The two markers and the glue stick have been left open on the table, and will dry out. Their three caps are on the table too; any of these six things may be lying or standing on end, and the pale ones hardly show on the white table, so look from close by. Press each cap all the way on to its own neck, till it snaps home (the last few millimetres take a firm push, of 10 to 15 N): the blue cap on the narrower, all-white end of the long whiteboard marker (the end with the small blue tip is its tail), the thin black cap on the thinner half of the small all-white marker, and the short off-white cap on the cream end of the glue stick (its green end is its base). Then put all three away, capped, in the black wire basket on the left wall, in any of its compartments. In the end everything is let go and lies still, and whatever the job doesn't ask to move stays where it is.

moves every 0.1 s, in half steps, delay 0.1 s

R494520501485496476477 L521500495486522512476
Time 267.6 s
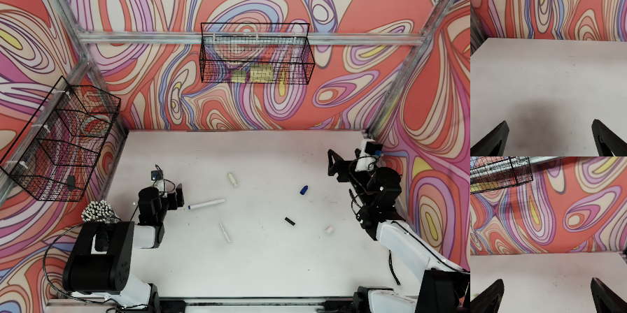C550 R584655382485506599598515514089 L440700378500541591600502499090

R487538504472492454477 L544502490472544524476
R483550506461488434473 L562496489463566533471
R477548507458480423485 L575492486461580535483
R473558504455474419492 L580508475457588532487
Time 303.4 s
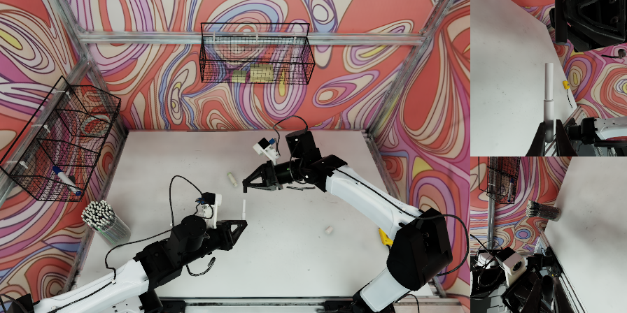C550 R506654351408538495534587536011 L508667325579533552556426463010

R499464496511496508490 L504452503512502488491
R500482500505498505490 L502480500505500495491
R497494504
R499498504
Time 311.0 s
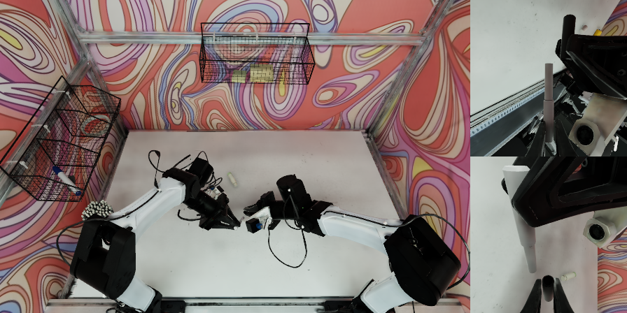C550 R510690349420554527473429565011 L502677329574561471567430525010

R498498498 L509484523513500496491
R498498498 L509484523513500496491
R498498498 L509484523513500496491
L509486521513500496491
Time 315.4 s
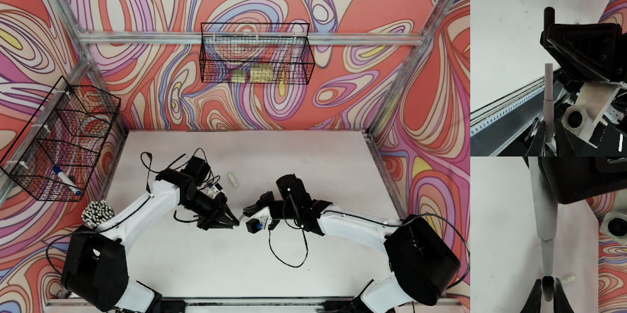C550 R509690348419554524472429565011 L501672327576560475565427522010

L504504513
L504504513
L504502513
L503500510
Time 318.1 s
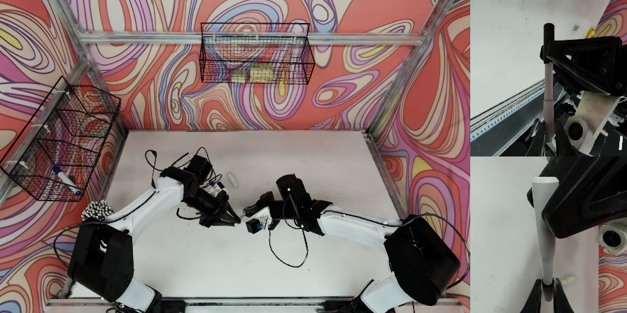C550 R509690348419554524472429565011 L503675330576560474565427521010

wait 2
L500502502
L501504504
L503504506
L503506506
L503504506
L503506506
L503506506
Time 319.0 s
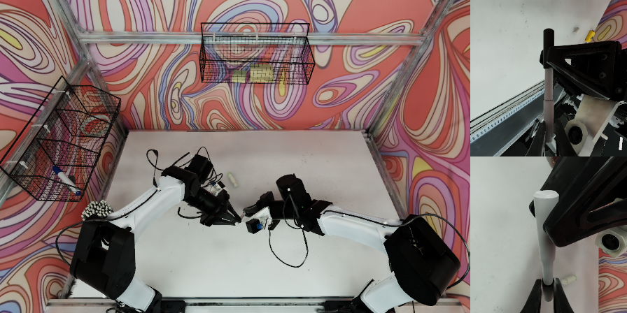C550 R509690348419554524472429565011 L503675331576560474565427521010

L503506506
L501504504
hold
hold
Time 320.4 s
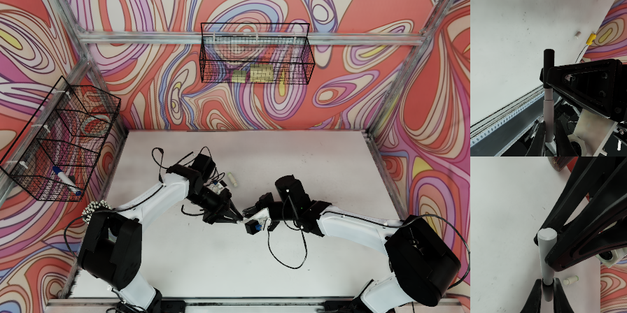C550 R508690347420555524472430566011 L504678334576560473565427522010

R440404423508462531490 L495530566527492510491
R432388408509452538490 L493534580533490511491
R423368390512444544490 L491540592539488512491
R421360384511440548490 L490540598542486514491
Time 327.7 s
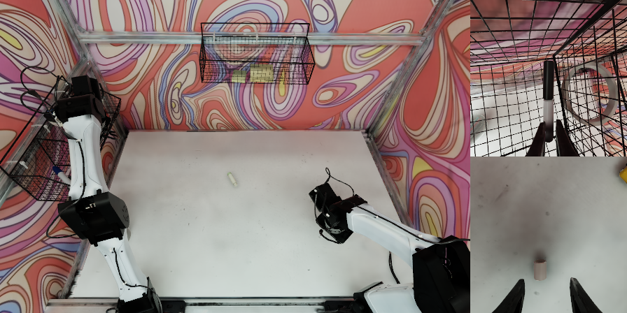C550 R583707341531592524566498425045 L393646390452580535526475593010

L500498500500500500511
hold
hold
L501502496
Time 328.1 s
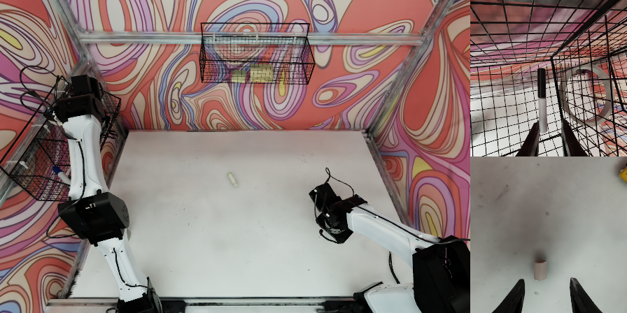C550 R583707341531592524566498425045 L393645390451580536526474593022

L516484484501500504500
L532464474505500509500
L546444462508500513500
L556420457516500516500
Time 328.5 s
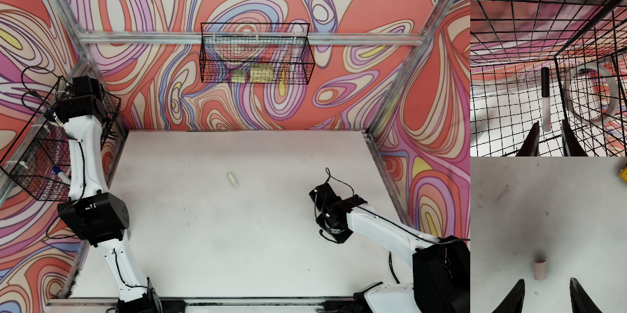C550 R583707341531592524566498425045 L393645389450579534527477594022

L559410452518500517500
L557414451518498517500
L578440461512502518510
L607464473504506517510
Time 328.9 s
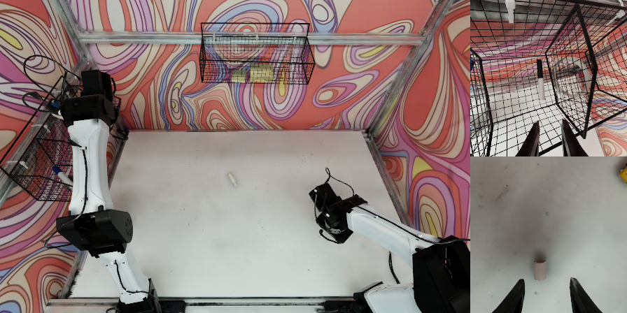C550 R583707341531592524566498425045 L403632384444571543532471590024

L622514481488526510521
L615550484475540505516
L600584480464556499513
L597592485462568495505
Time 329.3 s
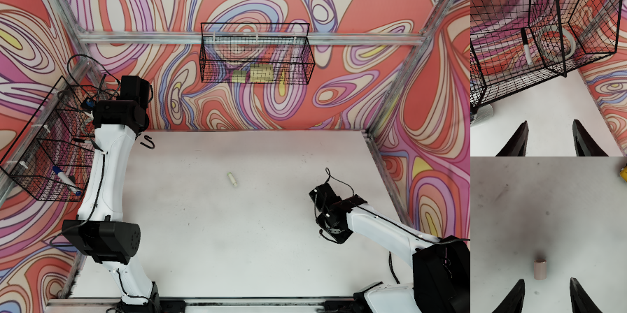C550 R582707341531592524566498425045 L423636382447572545547481586048

L611596497465576491500
L630596510467578487500
L640590524474570486500
L645590532478560487500
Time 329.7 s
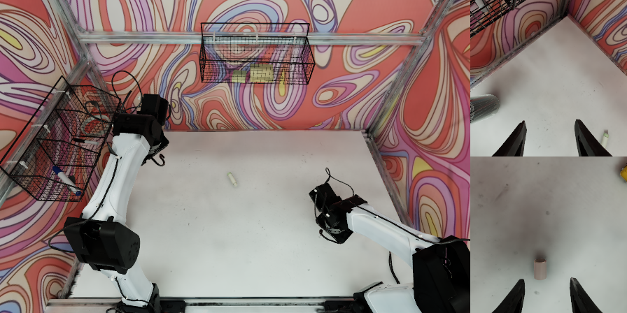C550 R582707341531592524566498425045 L437653379464583543573497568051

L646598539479552489500
L648610541477548489500
L644610536477544491500
L642604536479542491500
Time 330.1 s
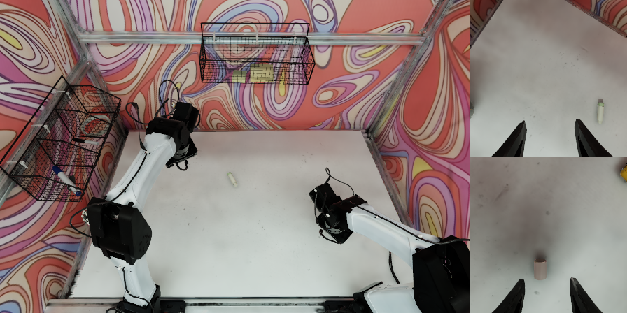C550 R582707341531592524566498425045 L458667384478589540588501547051

L644596536481540489500
L646584541486540488500
L646582539485540490500
L645586534483540490500
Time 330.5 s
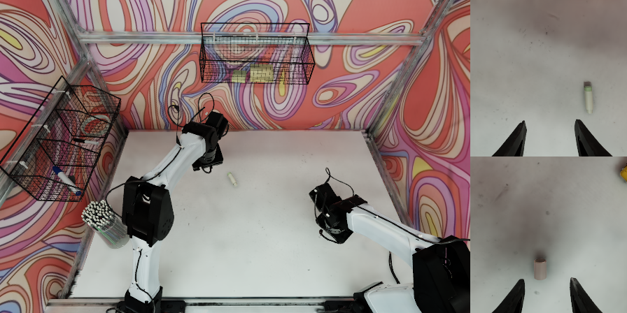C550 R582707341531592524566498425045 L479684390487594533596504528051

L630590526481536491500
L611592516481532493500
L571590500482522496500
L544588492486516498500
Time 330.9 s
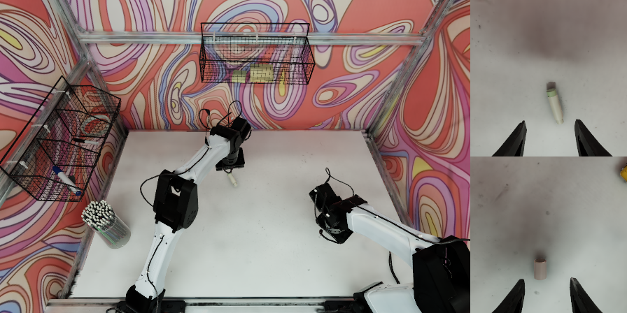C550 R582707341531592524566498425045 L497699397495596528599502511051

L524558489490510497500
L518534490495506495500
L516522490495504495500
L514516488494504497500
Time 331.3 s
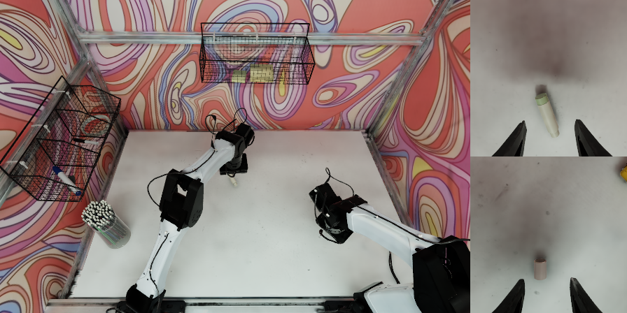C550 R582707341531592524566498425045 L500706397496597526600502507051

L512514488494504497500
L512514488494504497500
L510514487494502499500
L508512489
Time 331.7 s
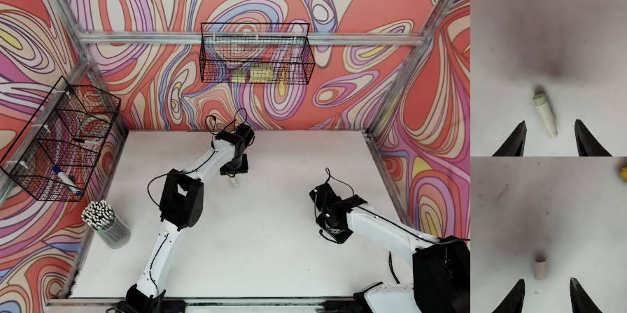C550 R582707341531592524566498425045 L500706397497597525600501506051

L505510491
L501508494
L499502496
L496500497
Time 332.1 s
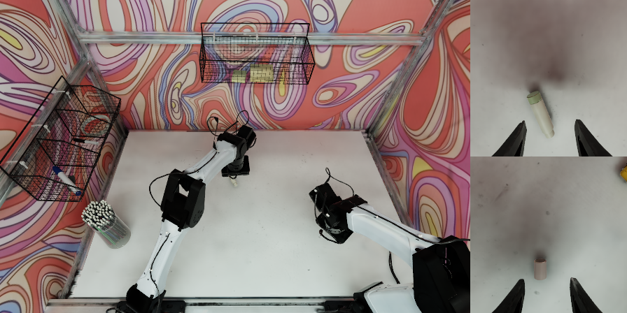C550 R582707341531592524566498425045 L502708396498597524600501505051

L496500499
hold
hold
L498496502
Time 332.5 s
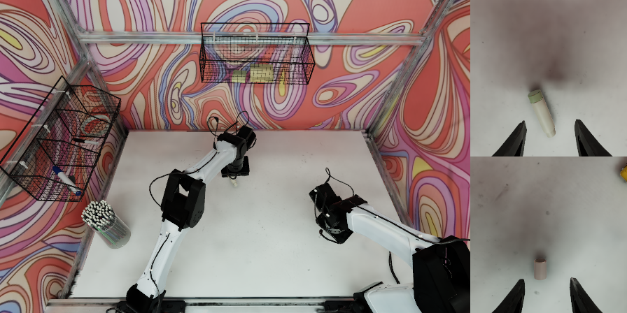C550 R582707341531592524566498425045 L501708395497597523600502505051

L499496504
L499494504
L499494504
L499494504
L499494504
L499494504
L499496504
L500496502
hold
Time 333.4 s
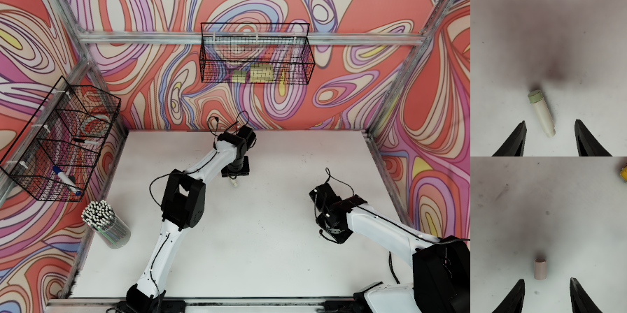C550 R582707341531592524566498425045 L501708395497597523600502505051

hold
R491520509500498500500 L490516503
R484538516500494500500 L483532504502498500500
R484554512 L486546500
R489560509 L490544503
R491546507 L496524512506498497500
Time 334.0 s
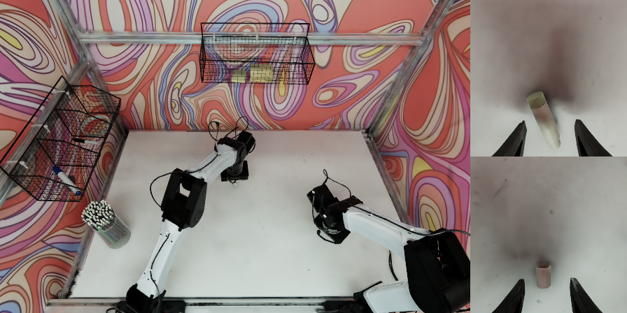C550 R582712342531592524566498425045 L500714393496598520600503505051

R489536507 L498514516507500495500
R491522507 L496508512506500497500
R491514505 L493508505
R492510501498496500484 L494506501502500500484
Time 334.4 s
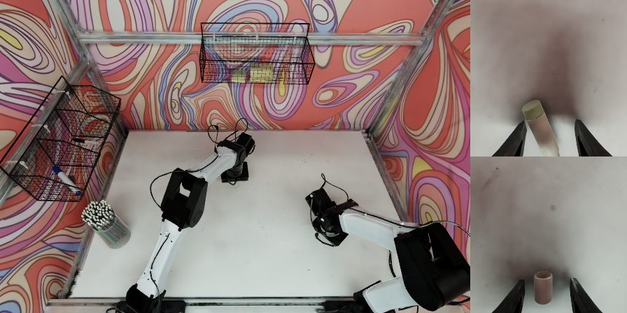C550 R582717342531592525566498425045 L501716395497597523600502506051

R494510499496496499484 L492506501500500500484
R494510497496496499491 L490506499500500502491
R495510495 L490506499
R495508495 L490506499
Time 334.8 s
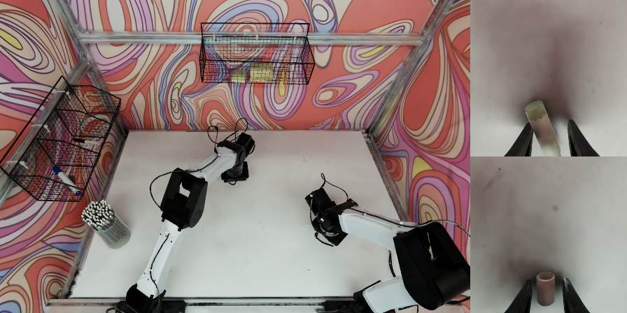C550 R581717343531592525566499425030 L501716395498597524600501506036

R496506497 L490506499
R498504498498498500470 L492506499498500502464
R498504498498500500470 L492506499498500502464
R501504496498500500484 L492506497498500502484
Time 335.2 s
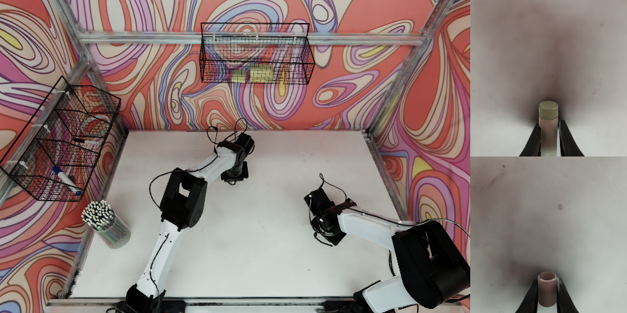C550 R581717343530592526567499426017 L501716396498597525600501506017

R501504496498500500484 L495506495498500502484
R501504496498500500484 L495506495498500502484
R496470497500498502490 L497472494498500498490
R490438499501498504490 L497436490501500494490
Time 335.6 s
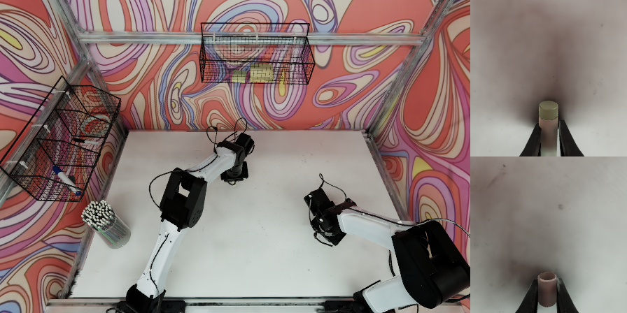C550 R581717343530592526567499426017 L501716396498597525600501506017

R467406507510490514490 L503400476508498475490
R444380522523484521490 L511364463514498456490
R419374533534474533490 L529332454528498431490
R402380533539468540490 L550312463541500411490
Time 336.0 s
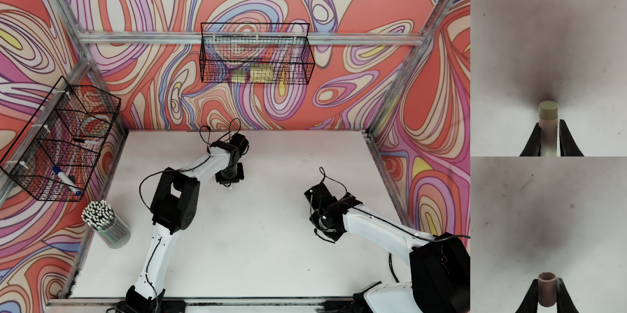C550 R575706345522592533572508431017 L497710389504597522600494508017

R392382535540464544490 L564314463546504401490
R383380540544460547490 L571318466547510398490
R376370549552458550490 L574318464549520396490
R372364551557454552490 L574310460551526396490
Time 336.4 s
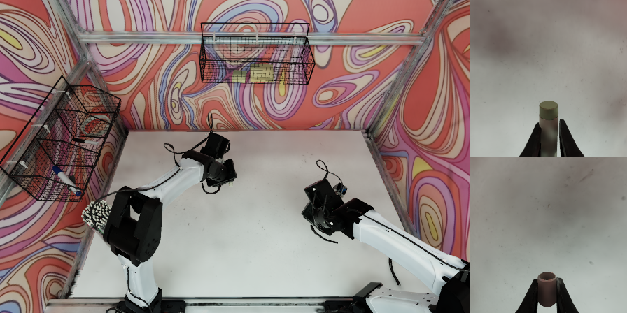C550 R560692347497587548579532448017 L499688378540584537589455505017

R366366532561452555490 L571298453552536400490
R361368513565450558490 L568284447556544403490
R357382480564448560490 L563286438557550411490
R358392458564446562490 L557296427558552419490
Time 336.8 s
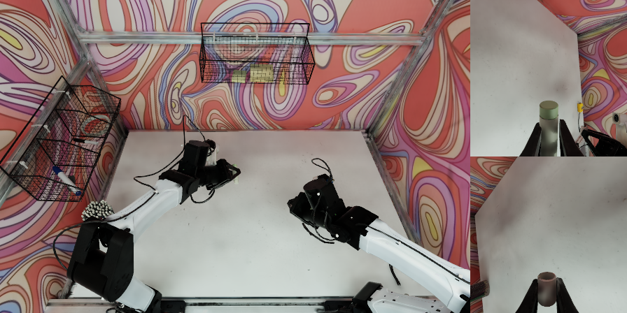C550 R540679348464570562578559478017 L504668370574551544562423486017

R358392446564446565490 L547334422549546438490
R358380444563448571490 L535370420543540454490
R369370451560452573490 L525410425533528468490
R378362461558456573490 L520436432525520477490
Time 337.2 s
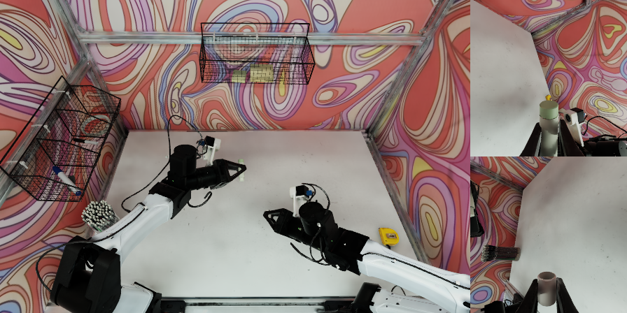C550 R520675337432545558563577513017 L508653361590523537537414465017

R411366487548466563490 L517446450521516483490
R437370505541474554490 L517446466520514487490
R468376524532486543490 L515444478518512488490
R483386534526492532490 L515446480518510490490
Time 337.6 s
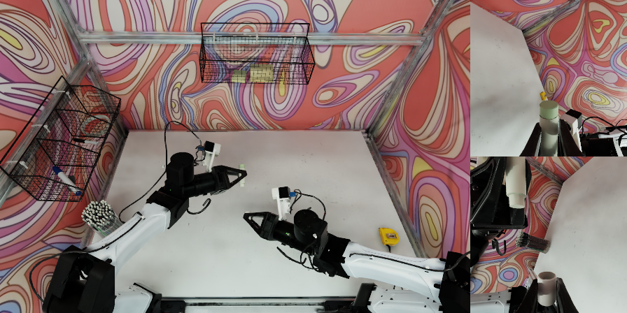C550 R506668333416522549542585534017 L508653356592519535532413462017

R494398531521496525490 L515450480516510490490
R495412520519498523490 L515450480516510490490
R497432508516498518490 L512452484516508490490
R499440508514498516490 L507464491511506493490
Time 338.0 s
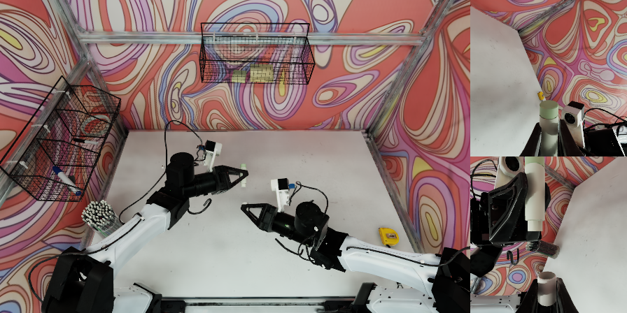C550 R505662337414514549535586538017 L509650354593515533529414458017

R501442508514500514490 L503476496507504495490
R501442508514500514490 L502488500
R501446508512500514490 L502492502
R501456506510500512490 L499494504
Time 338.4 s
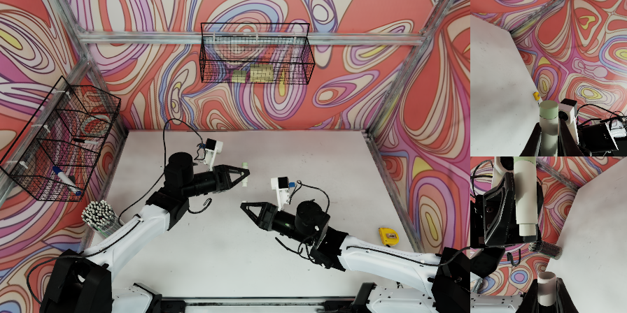C550 R504659337413511548533586540017 L510647353594512531526415454017

R502474502507500507490 L499498504
R502488498
R502496498 L499504504
L500504502
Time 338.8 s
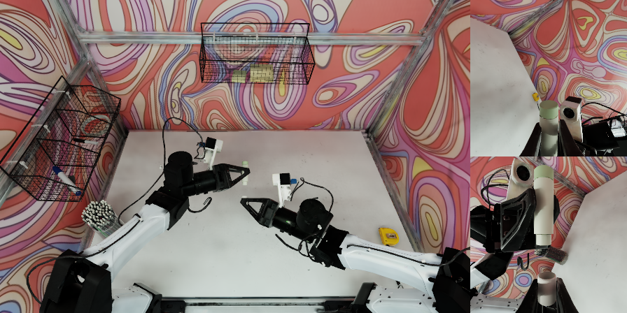C550 R504655338413505548529585543017 L510646353594511531525415453017

L500504502
L500504502
L500504502
L500504502
L500504502
L500504502
L500504502
L500504502
L500504502
L500504502
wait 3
R501500506494502499490
R502496512492502499490
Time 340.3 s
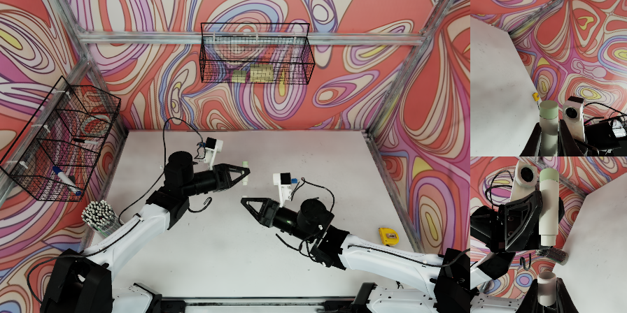C550 R504654338413505549529585544017 L510646353594511531525415454017

R502492516492502499490
R499484518
R496486512
R494490511
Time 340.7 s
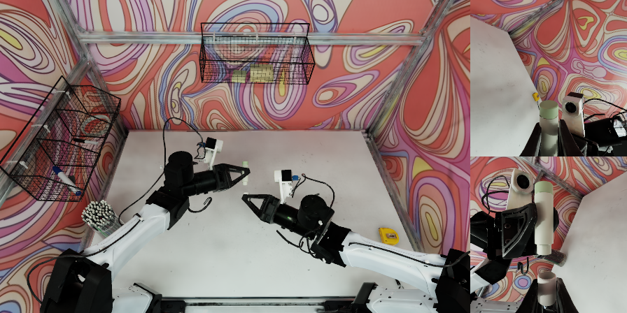C550 R505653340414507550531585542017 L510646353594511531525415454017

R494494511
R495496509
R493500507
R495500507
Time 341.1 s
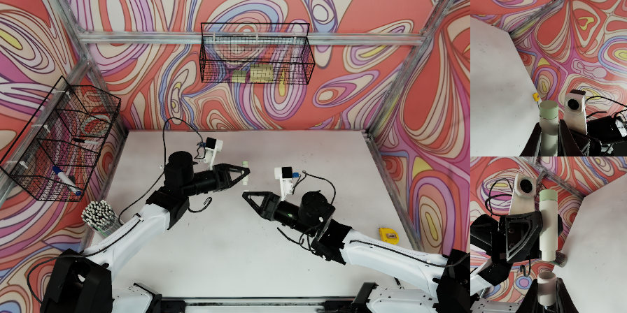C550 R505652341413507549530585542017 L510646353594511531526415454017

R495500507
R493500507
R493500507
R495500505
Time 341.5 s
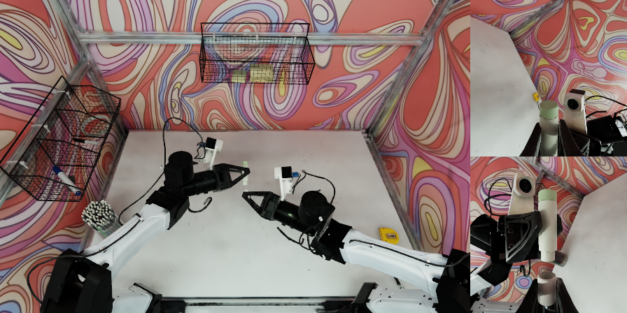C550 R505652341413507549530586541017 L510646353594511531526415454017

R497500504
hold
hold
hold
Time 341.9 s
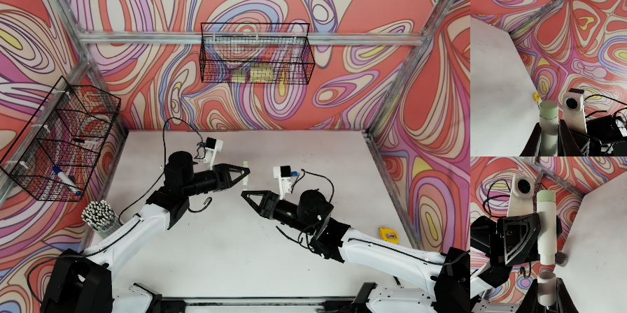C550 R505652342413507549530587540017 L510646353594511531526415454017

hold
L500500498
L501502496
L499504492
L499504490
L500506486
L498508484
L499510480
L497510479
L497510479
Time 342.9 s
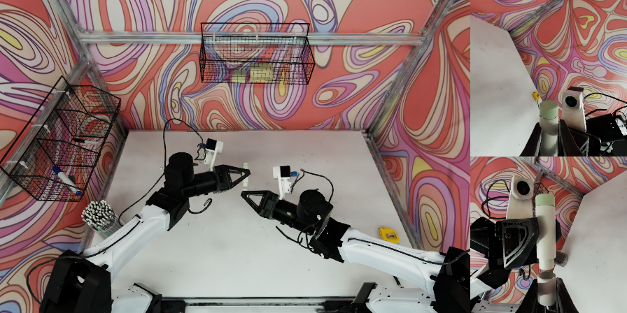C550 R505652342413507549530587540017 L510647352594512531525415454017

L497508481
L498506484
L498504488
L497502492
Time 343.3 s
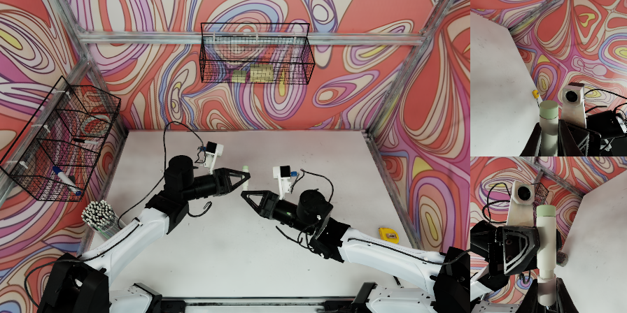C550 R505652342413507549530587540017 L510648350595512530525415455017

L497502492
L497502492
L497502492
L499500494
L499502496
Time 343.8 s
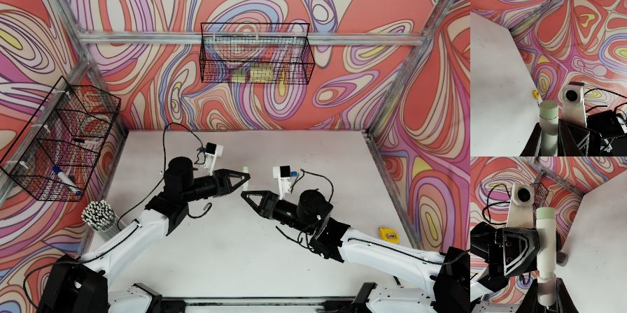C550 R504652342413507548530587540017 L510648350594512531526415455017

hold
hold
R502498502
hold
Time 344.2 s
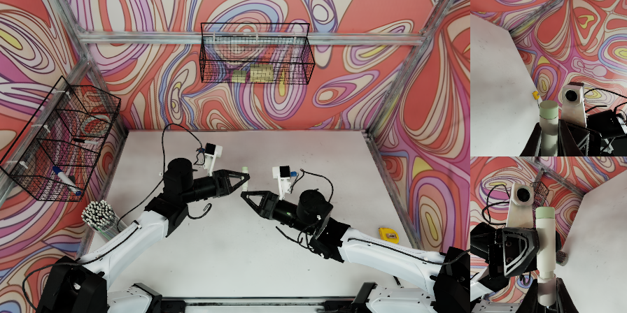C550 R504652342413508548530586540017 L510648350594511532526415454017

hold
R504498503
R502498502
hold
hold
R502498502
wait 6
R501498504 L501502496
R501496508 L501504494
R513474524507508507490 L507518477494508503490
R521452537510516512490 L513534462487516506490
R537424556517526521490 L520550442479526507490
R554394574522538527490 L526570419470536510490
R569370586528546534490 L530584401464544513490
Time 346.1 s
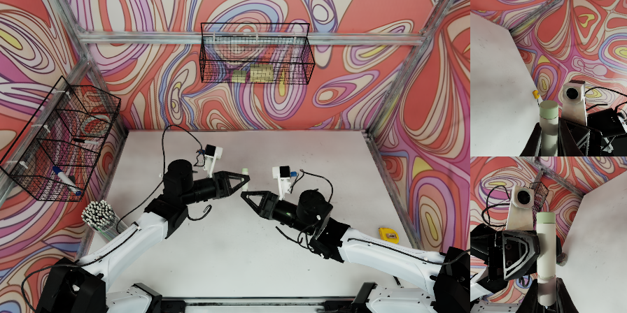C550 R504653342413508548530586541017 L510648349594511532526415454017

R583348599533554539490 L533596383455552516490
R589336601536558543490 L531596377453556516490
R596326604538562546490 L533600369451558515490
R594326604538562546490 L532600371451558515490
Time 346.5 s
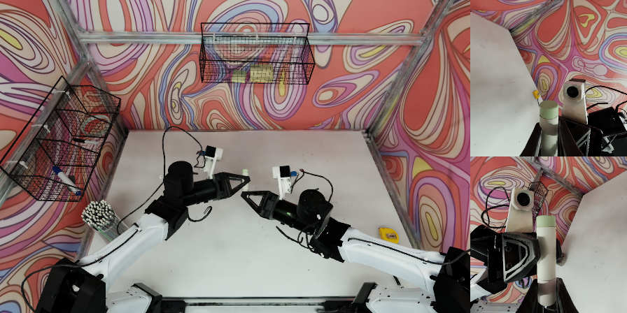C550 R505653342413508548531586541017 L510649348594511532526415454017

R594326604538560546490 L532598371451558515490
R594324604538560548490 L532596371451560515490
R594324604538560548490 L532596371451560515490
R594324604538562548490 L532596371451560515490
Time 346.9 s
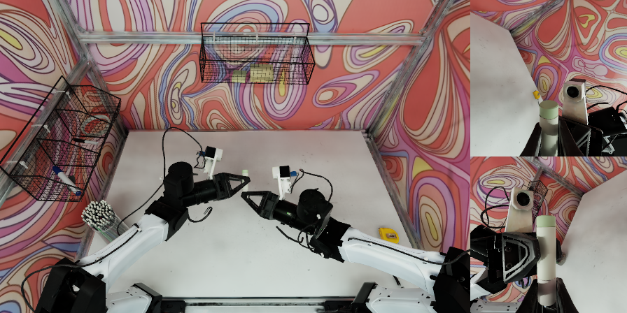C550 R505653342413509548531585541017 L510649348594511533526415454017

R594324604538562548490 L532598371451560515490
R594324604538562548490 L532598371451560515490
R594324604538562548490 L530596371451560515490
R570370576528546534490 L524572404464544513490
R548414549519532523490 L517548440475530509490
R525458524510516512490 L510524471487516504490
R502502500500502500490 L501500504500502500490
R504500503 L504504503
R506498503 L504504501
R505498505502504502524 L504504499
R505498505502504502524 L504504499
R506498503500504502520 L504504499
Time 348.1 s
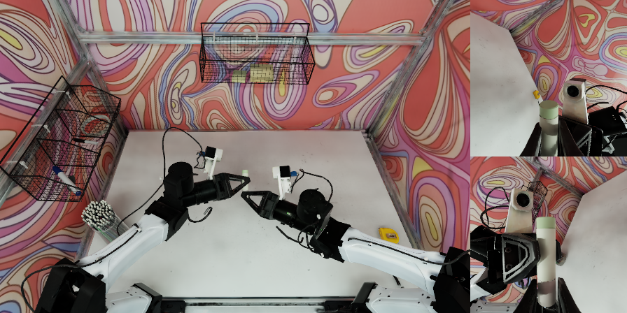C550 R505653342413508549532585541029 L510649348594511532526415454017

R501502494 L503502505
R501502494 L503502505
R501502496 L503502505
R529500480 L502500502
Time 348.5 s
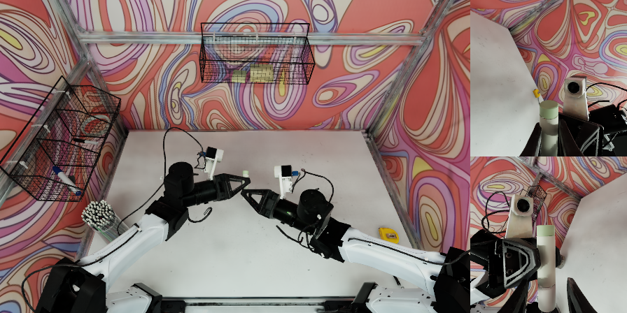C550 R505653343414508551532586541039 L510650348594512531526415453017

R558498464
R586500451 L483480522496492501490
R592514448497492495500 L464462543496482501490
R594536449491490489500 L434446553489462509490
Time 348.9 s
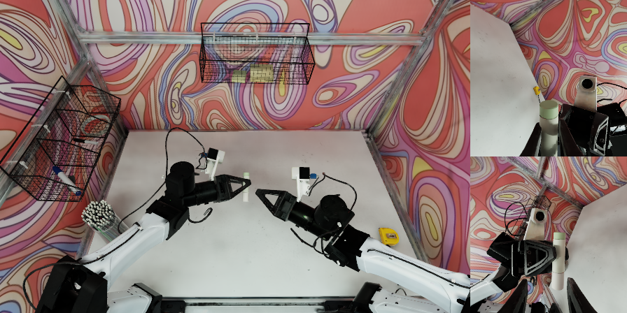C550 R517647340417500555529585544039 L510651348594514530526414456017

R594550447488486486500 L407440558482442514490
R555556455484484484500 L386442547475424521490
R515558466482480483500 L371446542472412526490
R479558475482478483500 L358458545467404532490
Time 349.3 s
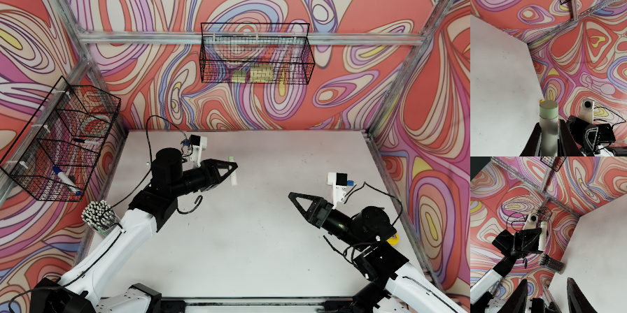C550 R535644335419496559529584546039 L500640355584521550540414468017

R478558485482482483500 L350474548463398535490
R484546488488486488500 L342484546462396539490
R486538488490488488500 L337488542464394541490
R489532490493490491500 L331490539467394546490
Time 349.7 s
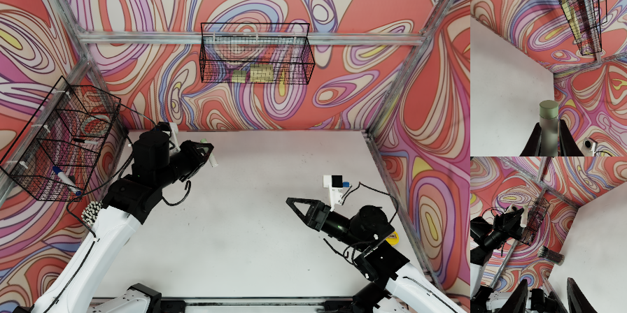C550 R533648333416502554530585543039 L484628362553538576559419499017

R493524493495494493500 L328488534469394550490
R495512495 L325480526474396555490
R498504498 L322472519478398559490
L318472513481400564490
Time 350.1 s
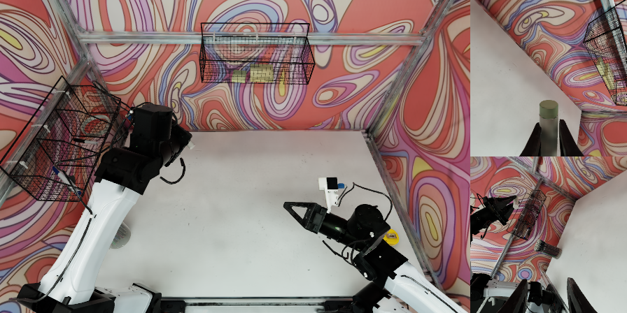C550 R532651332414507551532586541039 L466622372506554584567435537017

L315472508485402567490
L314480504486404571490
L318484499485406575490
L323484497485410577490
